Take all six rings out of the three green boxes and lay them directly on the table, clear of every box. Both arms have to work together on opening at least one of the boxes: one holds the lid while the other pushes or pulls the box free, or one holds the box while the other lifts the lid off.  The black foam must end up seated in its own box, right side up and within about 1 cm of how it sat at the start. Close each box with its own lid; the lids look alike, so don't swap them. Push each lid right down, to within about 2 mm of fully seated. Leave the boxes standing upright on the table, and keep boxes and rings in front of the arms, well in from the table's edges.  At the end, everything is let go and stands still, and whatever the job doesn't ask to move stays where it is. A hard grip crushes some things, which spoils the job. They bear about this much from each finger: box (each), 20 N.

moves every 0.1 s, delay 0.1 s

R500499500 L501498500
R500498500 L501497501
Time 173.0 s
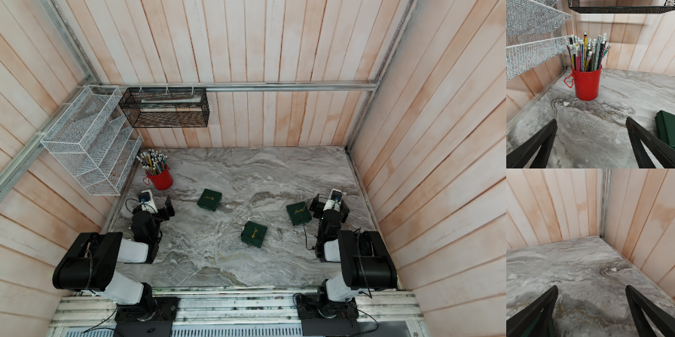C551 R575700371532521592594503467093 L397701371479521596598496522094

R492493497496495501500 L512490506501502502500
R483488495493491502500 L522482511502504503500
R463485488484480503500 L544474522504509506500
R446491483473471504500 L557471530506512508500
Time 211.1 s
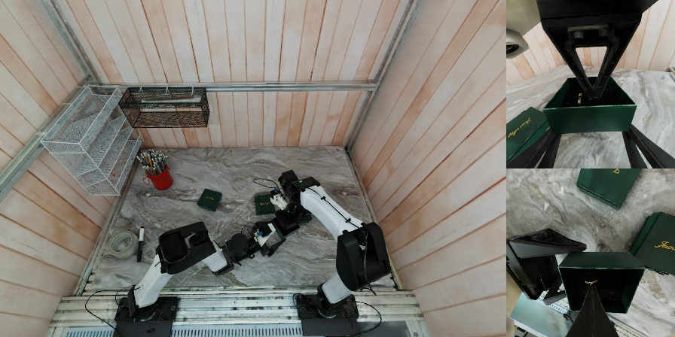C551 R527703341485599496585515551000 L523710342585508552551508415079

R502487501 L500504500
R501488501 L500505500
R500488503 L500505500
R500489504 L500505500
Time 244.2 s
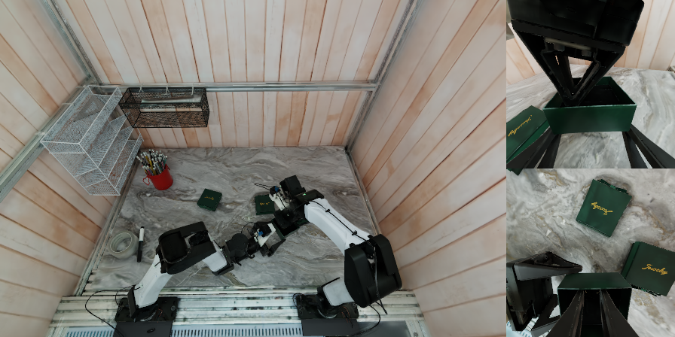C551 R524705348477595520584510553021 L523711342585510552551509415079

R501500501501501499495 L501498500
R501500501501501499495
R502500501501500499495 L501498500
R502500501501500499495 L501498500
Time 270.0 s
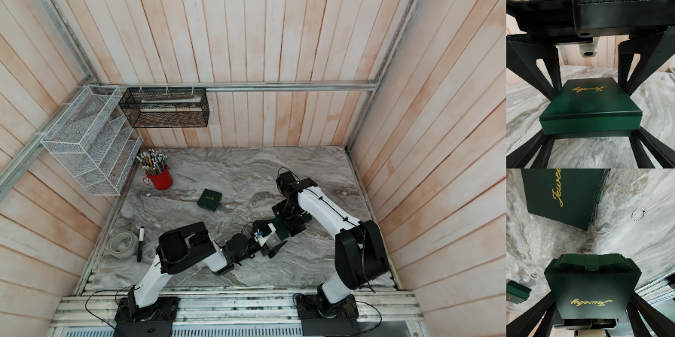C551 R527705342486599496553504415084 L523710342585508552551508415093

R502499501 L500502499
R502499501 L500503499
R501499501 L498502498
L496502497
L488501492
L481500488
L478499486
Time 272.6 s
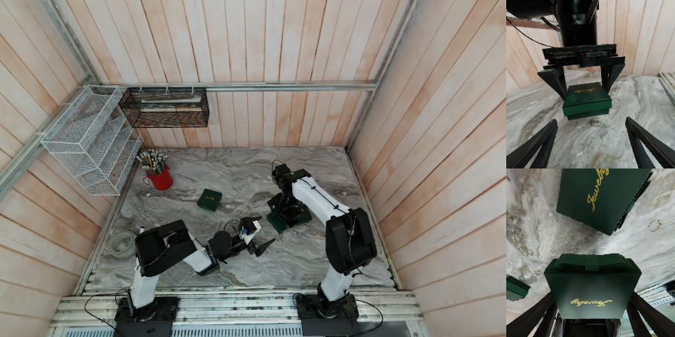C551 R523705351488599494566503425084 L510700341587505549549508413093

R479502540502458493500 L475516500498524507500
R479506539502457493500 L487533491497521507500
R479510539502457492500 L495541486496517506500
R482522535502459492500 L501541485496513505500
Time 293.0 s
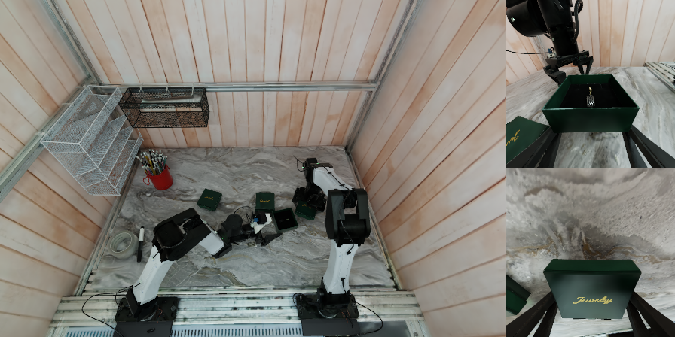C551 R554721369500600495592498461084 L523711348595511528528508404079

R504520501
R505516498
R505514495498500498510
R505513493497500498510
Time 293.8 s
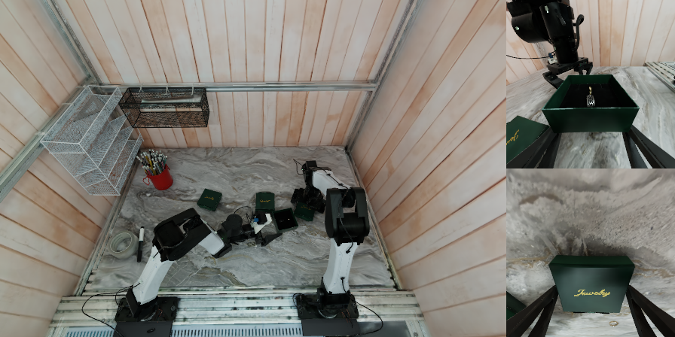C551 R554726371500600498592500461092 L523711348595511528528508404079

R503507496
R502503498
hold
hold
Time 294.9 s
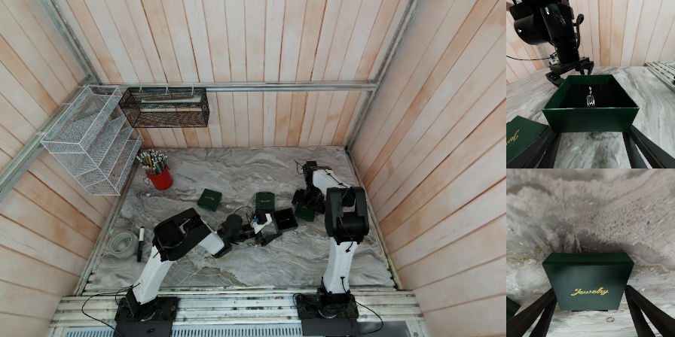C551 R555724369501600494592497460089 L523711348595511528528508404079

R466409471502531504494
R453417459502540506494
R447432452501546508494
R450458449500550509494
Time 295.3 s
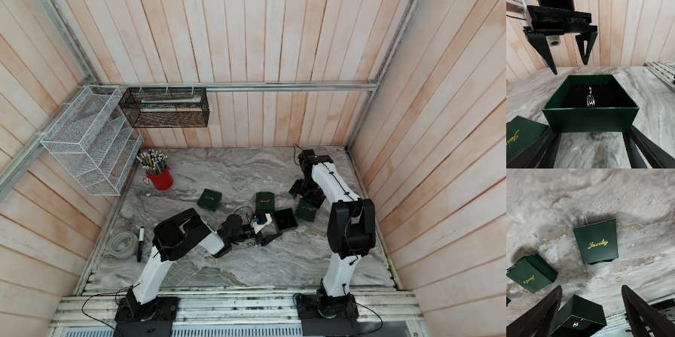C551 R546701364499600500579501438081 L523711348595511528528508404079

R453478450500551509494
R463495459499544507494
R471501473501536506494
R482503489503525505494
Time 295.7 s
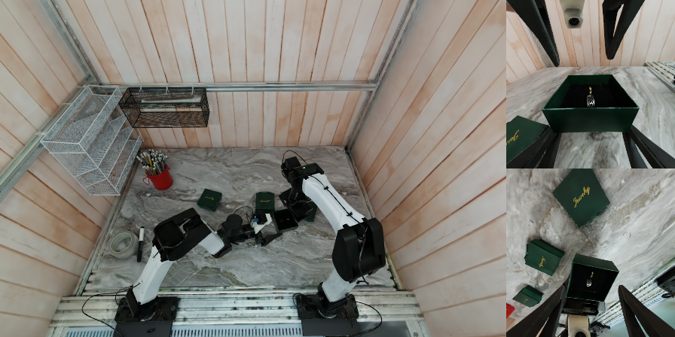C551 R533695349495600501548503412072 L523711348595511528528508404079

R490503496503516504494
R494498500504510503494
R495494500504505503494
R495492500504503503494
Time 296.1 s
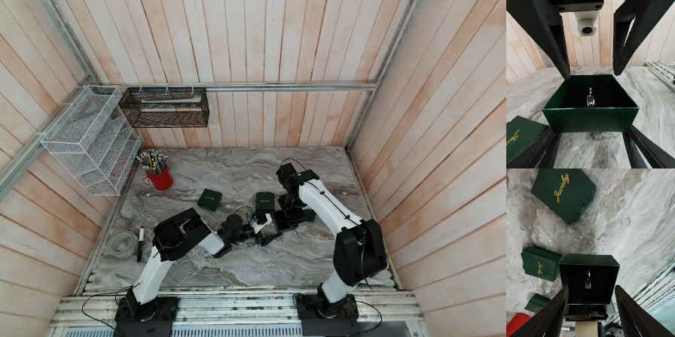C551 R531699348494600502533504406063 L523711348595511528528508404079

R496491498503501502494
R496490498503501502494
R496490497503501502494
R497491498502500502494
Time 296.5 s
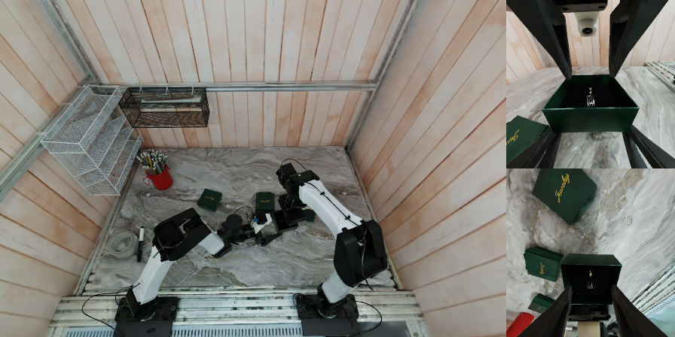C551 R530699348493600504531505405054 L523711348595511528528508404079

R498495498501500501494
R499499499500500501494
R499500499499500500494
R499500499499500500494
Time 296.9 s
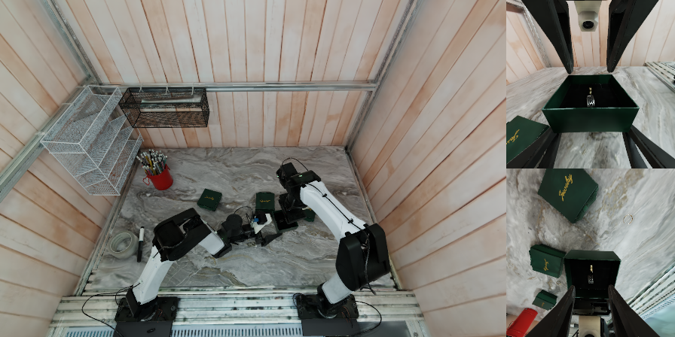C551 R530697348492600506531508405045 L523711348595511528528508404079

R499500499499500500494
R499500499499500500494
R499500499499500500494
R499500500500500500494
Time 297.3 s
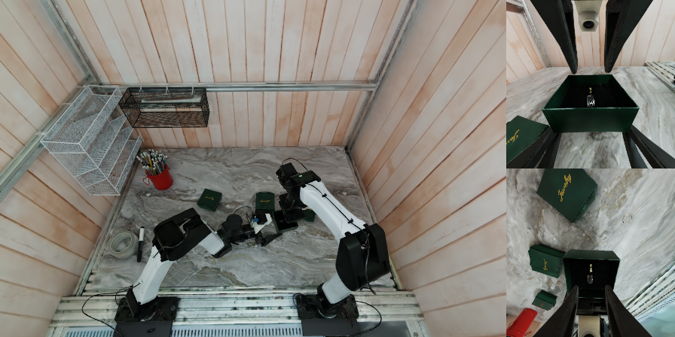C551 R530697347493600505530507405036 L523711348595511528528508404079

R500500501500500500494
R500500501500500500494
R500500501500500500494
R500500501500500500494
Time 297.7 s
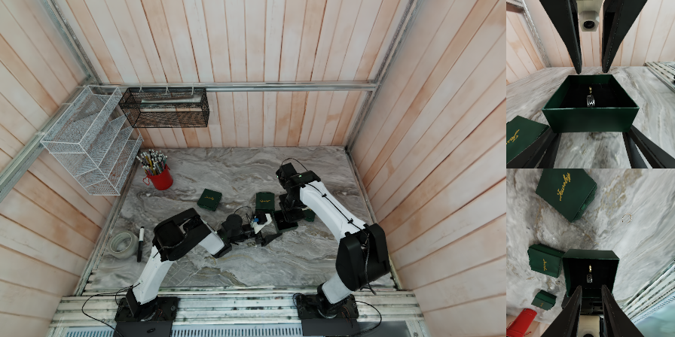C551 R530697347493600505530507405027 L523711348595511528528508404079

R500500501500500500494
R500500501500500500494
hold
hold
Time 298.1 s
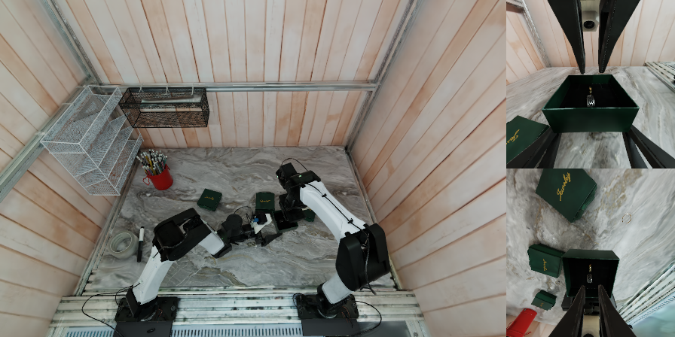C551 R530697347493600505530507405019 L523711348595511528528508404079

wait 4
R501500501
R502500501
R503502503500500501500
R504505504500500502500
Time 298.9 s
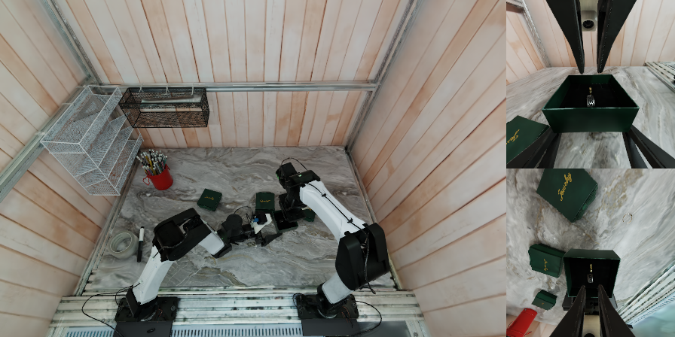C551 R530697347492600505531507405018 L523711348595511528528508404079

R504512504
R502518504
R500523502
R499525502
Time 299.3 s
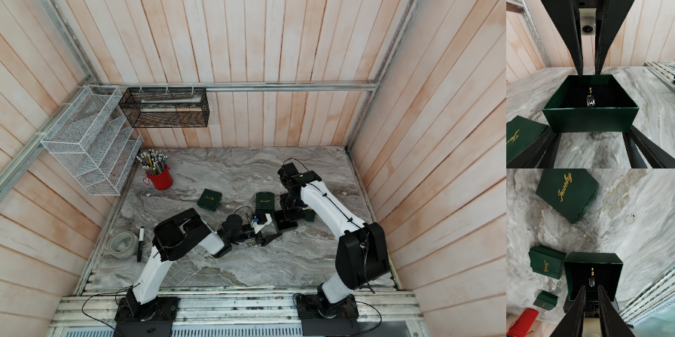C551 R530699348491599505530507405018 L523711348595511528528508404079

R499520503
R500516503
R500511502
R501508501
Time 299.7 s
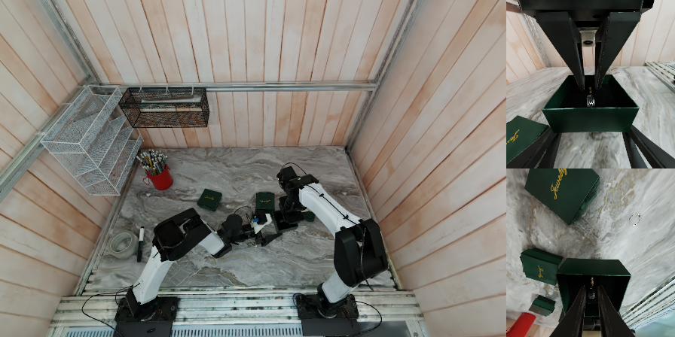C551 R530704349491599505530507405018 L523711348595511528528508404079

R501507499
R501506499
R502506498499499500495
R502506498499499500495
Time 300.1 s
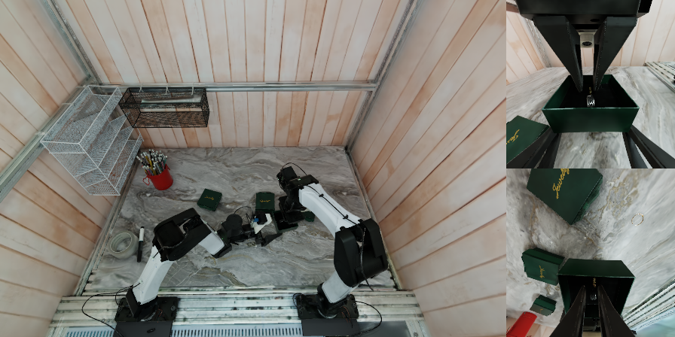C551 R530704349491599506530508405017 L523711348595511528528508404079

R502506498499500500493
R501504499500500500494
R501502500500500500495
R500500501500500500495
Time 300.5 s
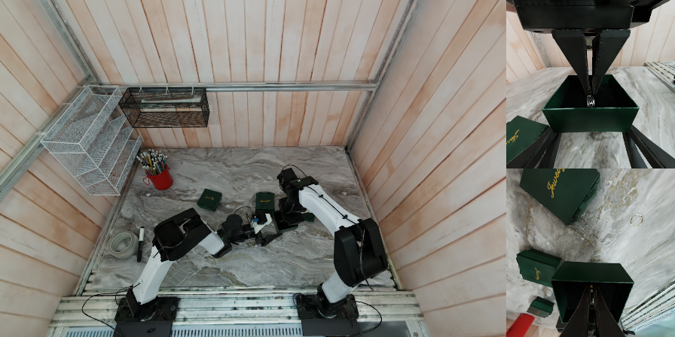C551 R530705349491599505531507405005 L523711348595511528528508404079

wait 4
R500498501
R500497501
R501493500
R501489500
R502484500
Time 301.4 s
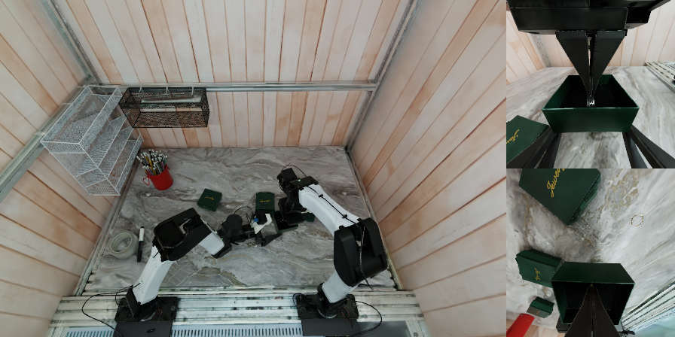C551 R530705349490599504531507405001 L523711348595511528528508404079

R502480499
R502483499
R501486498
R501490497
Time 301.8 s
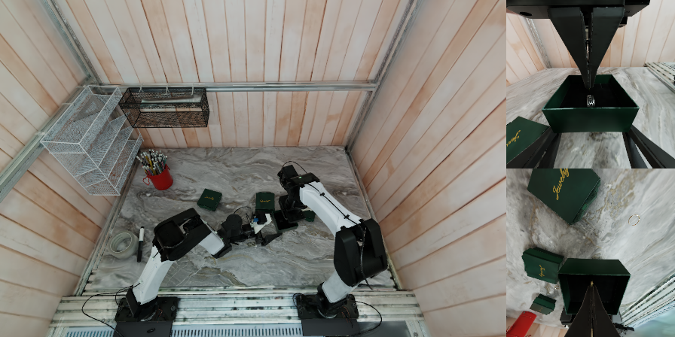C551 R530702349491599504530506405001 L523711348595510529528508404079

R501491498
R501491499
R500491500
R500491500
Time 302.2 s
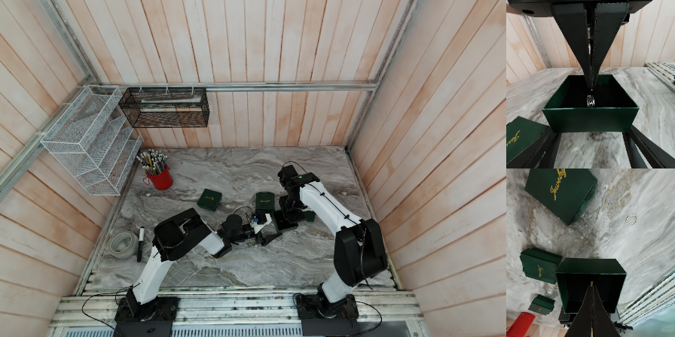C551 R530702348491600503530505405001 L523711348595510529528508404079

R500491500
R500492500
R500494500
R500496500
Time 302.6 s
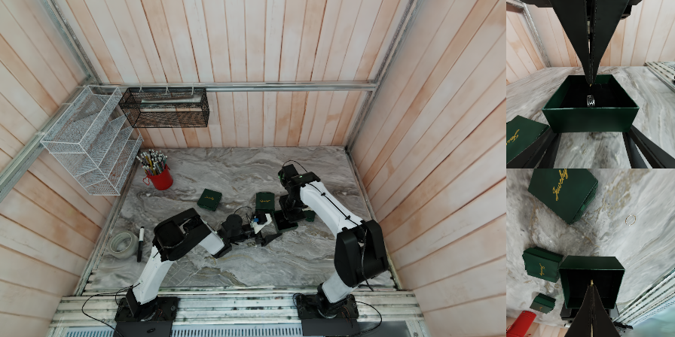C551 R530701348491600504530506405001 L523712348595511528528508404079

hold
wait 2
R500498501
R499496502
R499488502
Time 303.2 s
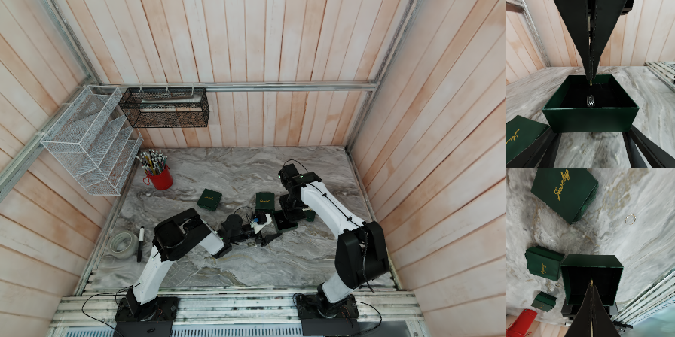C551 R530699348490599504530507405001 L523712348595511528528508404079

R500482501
R501480499
R502481497
R505488494
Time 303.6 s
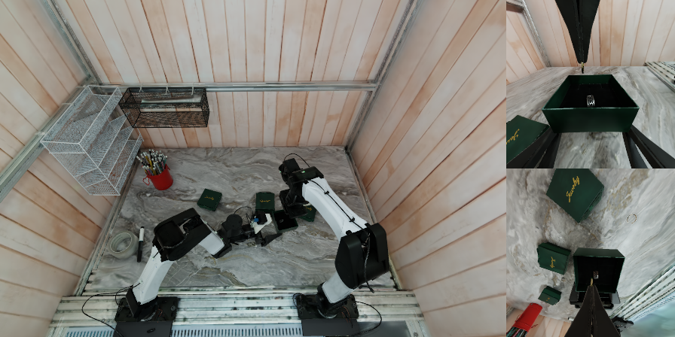C551 R530693350489599507530510405001 L523712348595511528528508404079

R509494493
R528501490494500497500
R545503488492500496500
R564516484484500493500
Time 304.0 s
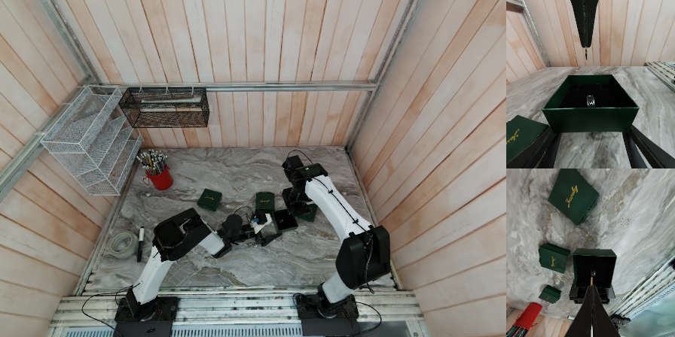C551 R534690349491599505529507405001 L523712348595511528528508404079

R574528478476498491500
R568549475468496488500
R559566474462494486500
R537571477462493487500
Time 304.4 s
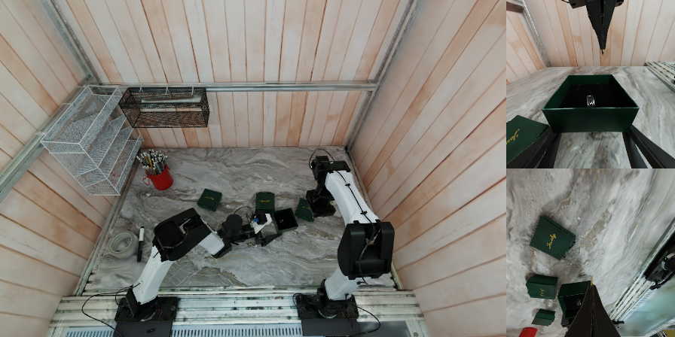C551 R557697346498599486524487404001 L523712348595511528528508404079

R522566482465493488500
R512553486474495490500
R508544489482497492500
R504529493491497494500
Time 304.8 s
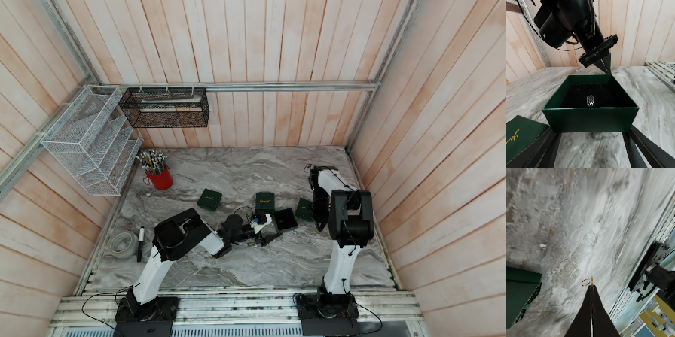C551 R564717342509588454526454415001 L523712348595511528528508404079

R502522493495498496500
R501516491495499497500
R501514489494500497500
R501512489494500497500
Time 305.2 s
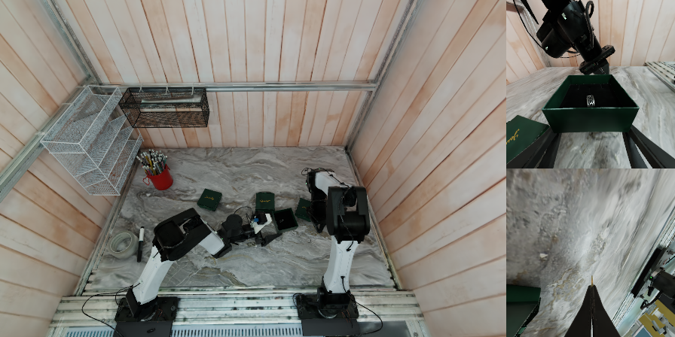C551 R564721343512588454527452416001 L523712348595511528528508404079

R501511488494500497500
R501510487493500497505
R501509488493500497505
R500507490494500498515
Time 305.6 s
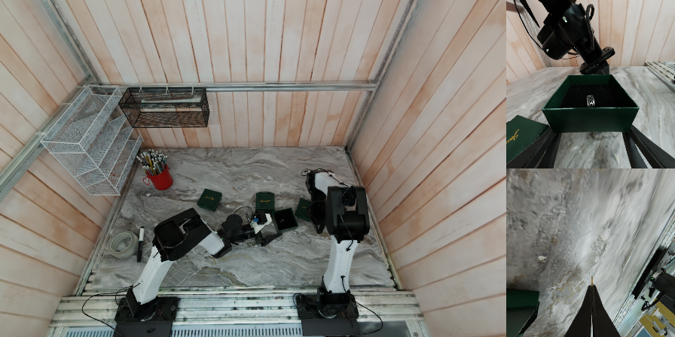C551 R564723342513587453527451417002 L523712348595511528528508404079

R501503493496500499515
R501499496498500499522
R500498497499500500515
R500498497499500500508
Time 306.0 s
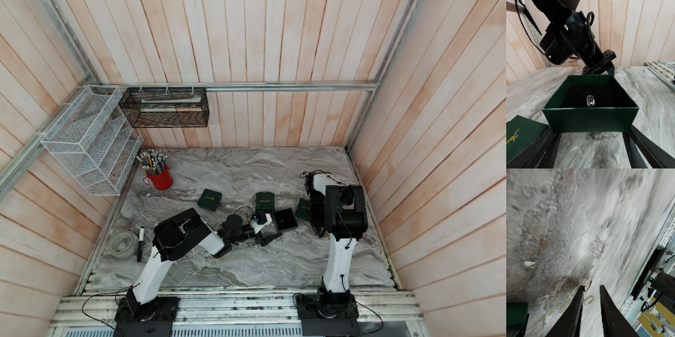C551 R565724341514585450526448419026 L523712348595511528528508404079

R500498497
R500498498
R500498499
hold
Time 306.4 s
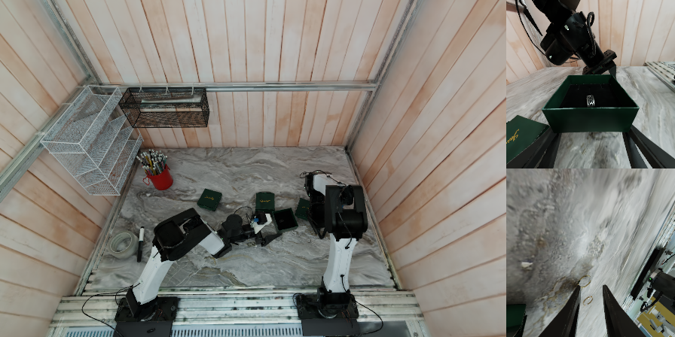C551 R565724340514585449526447419031 L523712348595511528528508404079

hold
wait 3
R499498503
R499496505502500500500
R498487509505500500500
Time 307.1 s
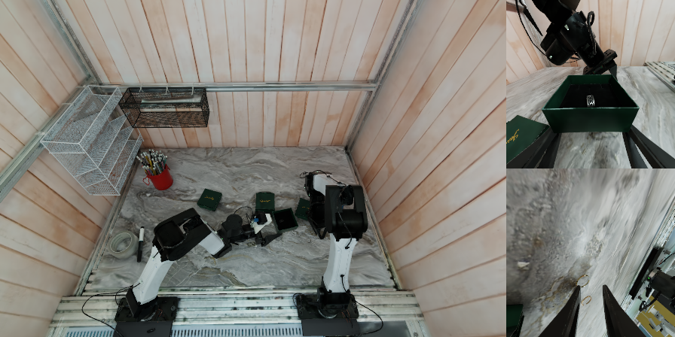C551 R565724340514585448526447419031 L523712348595511528528508404079

R497479513508500500500
R496461515512500500500
R495445514514500500500
R482432511518500503500
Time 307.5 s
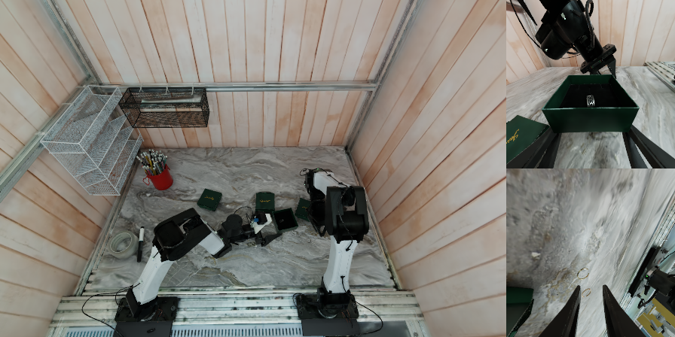C551 R564719342514587453526451417031 L523712348595511528528508404079

R470426506521500506500
R446436502524499512500
R428448502527500517500
R417469504527500519495
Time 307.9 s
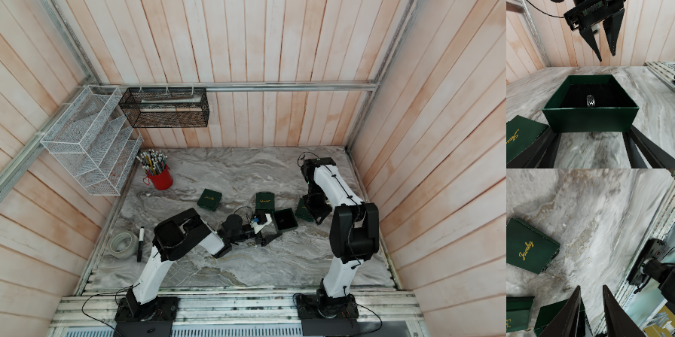C551 R554698344511596475532472409031 L523712348595511528528508404079

R413485508526501520495
R427501512521503517495
R441508517517504514500
R463510519513506511500
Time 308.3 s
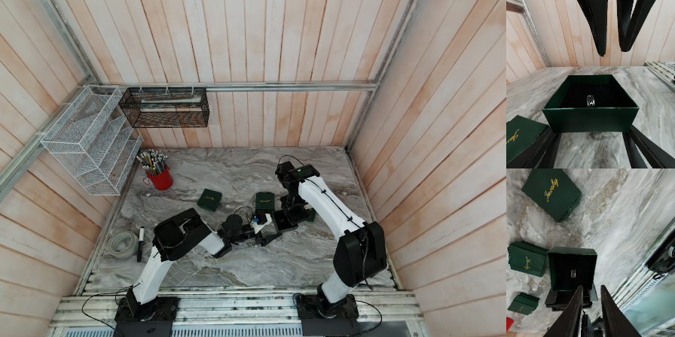C551 R531693341500600494539495408025 L523712348595511528528508404079

R477509518510505509500
R486505516508504507500
R488500514507502507500
R489498512507501506500
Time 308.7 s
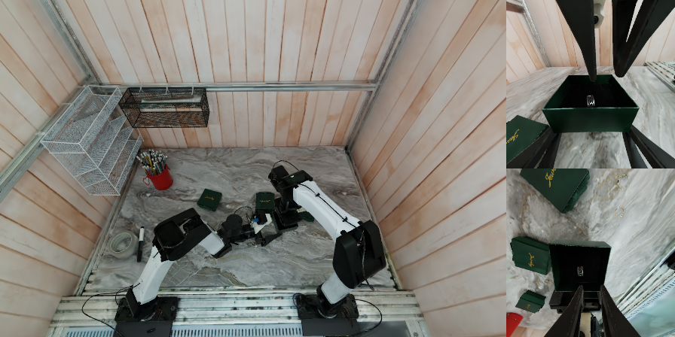C551 R526697343496600499535500406024 L523712348595511528528508404079

R490497510506501506500
R491497509506500505500
R491495510506500505500
R491495510506500505500
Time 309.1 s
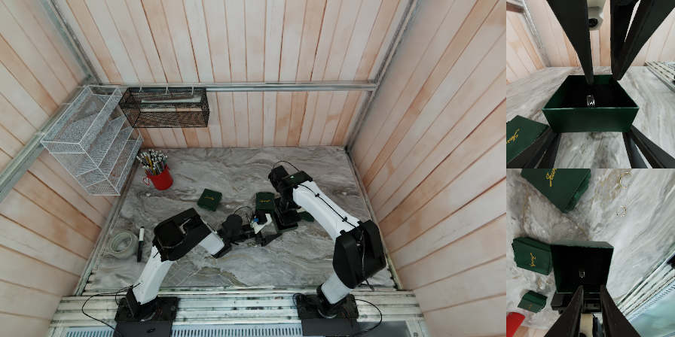C551 R526698343496600500534501406024 L523712348595511528528508404079

R492495508505500505500
R494496506503500504500
R496498503
R498500501
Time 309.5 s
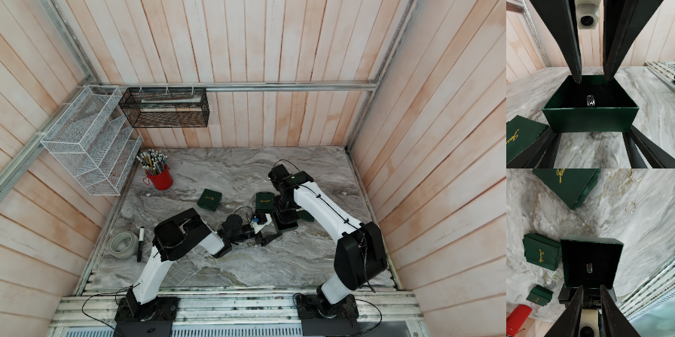C551 R524696345492600504534507406024 L523712348595511528528508404079

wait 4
R502500500
R502500501500499500500
R505502503500498501500
R507503504500496502500
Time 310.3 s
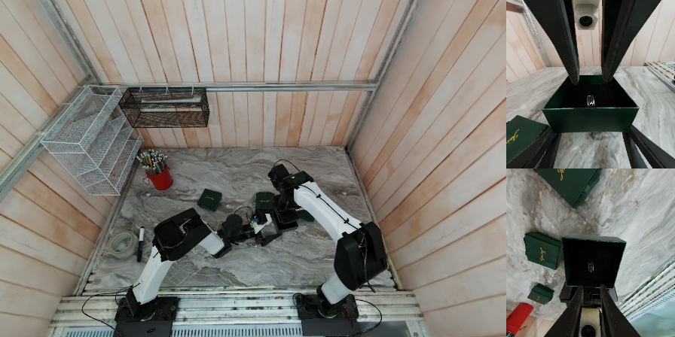C551 R524696346491599504534507406024 L523712348595511528528508404079

R506508505500496502500
R505513505500496501500
R501518504500497501500
R499521504
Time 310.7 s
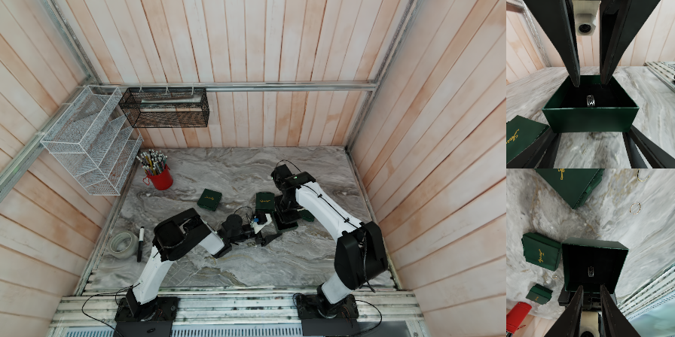C551 R525698346489599504537508407024 L523712348595511528528508404079

R499519505
R499517505
R500513505
R501511504
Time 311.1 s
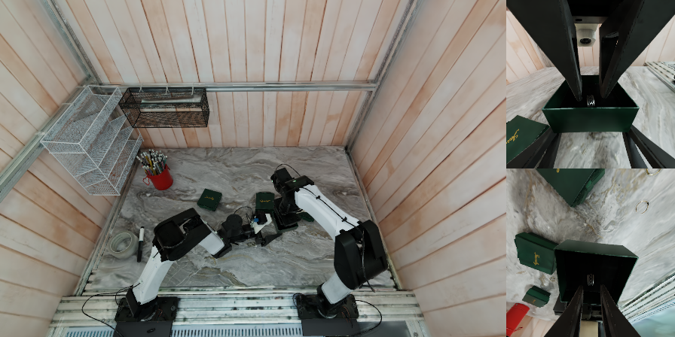C551 R524703347488599504537509408024 L523712348595511528528508404079

R501508503
R501507502
R502507501498499499495
R502507501498499499495
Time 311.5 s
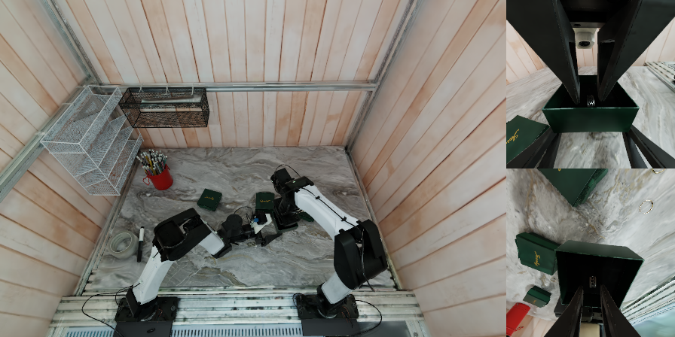C551 R524703347488599505537509408023 L523712348595511528528508404079

R502506501498499499492
R502503500499500499492
R501501500500500500492
R501500500500500500494
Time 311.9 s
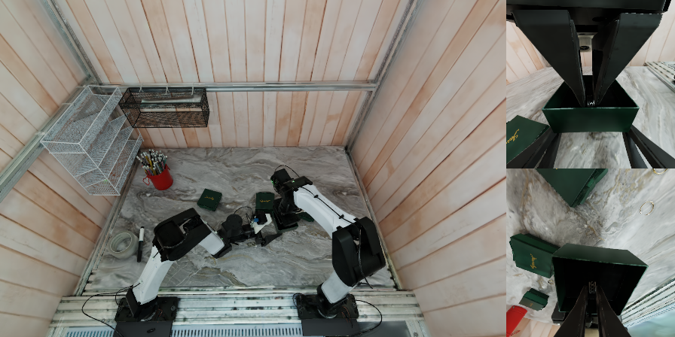C551 R524705347488599503538508408012 L523712348595511528528508404079

R501500500500500500495
R500500500500500500495
R500500500500500500495
R500500500500500500495
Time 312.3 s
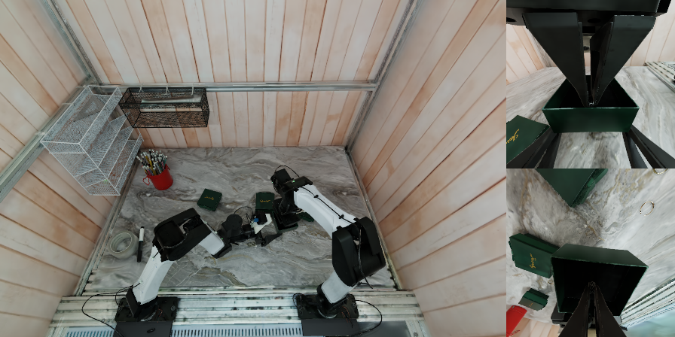C551 R524705347488599503538508408008 L523712348595511528528508404079

R500499500500500500506
R500498500
R501494500
R501490500
R502485499
R502480500
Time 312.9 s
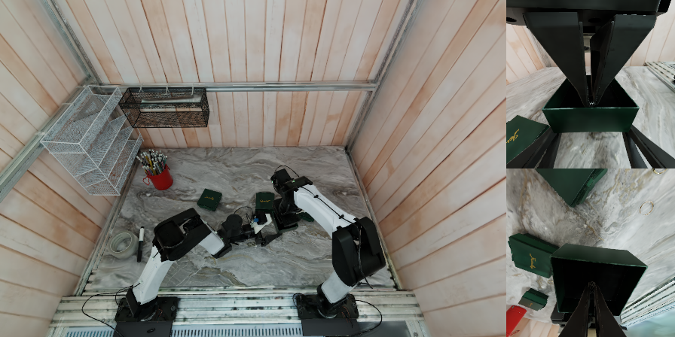C551 R524705347488599503538507408008 L523712348595511528528508404079

R502480499
R502483499
R501487498
R501488499
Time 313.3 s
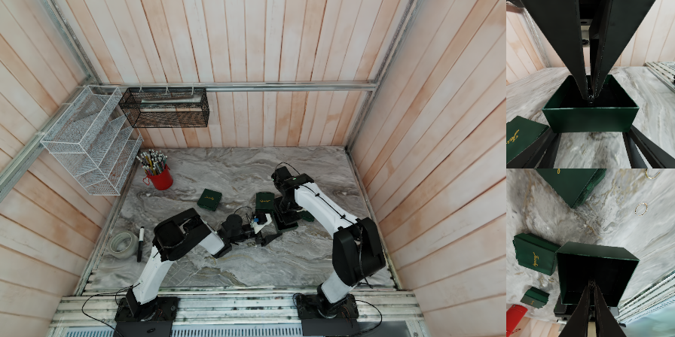C551 R525702347489599502538506408008 L523711348595511528527508404079

R500488501
R500488502503500501500
R499488502503500501500
R500490502
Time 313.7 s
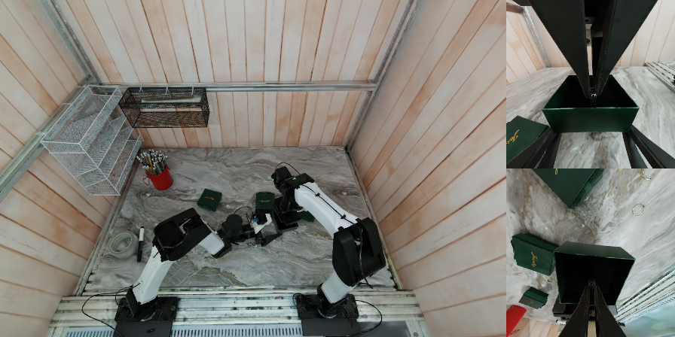C551 R525702346489599501538506408008 L523711348595511528527508404079

R500493501
R500497500
hold
hold
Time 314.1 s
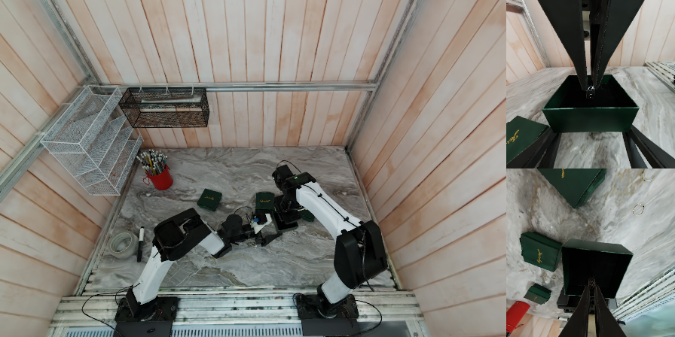C551 R525699347488599503538508408008 L523711348595511528527508404079

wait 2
R500498502
R499497503
R499489502
R500483501
R501480499
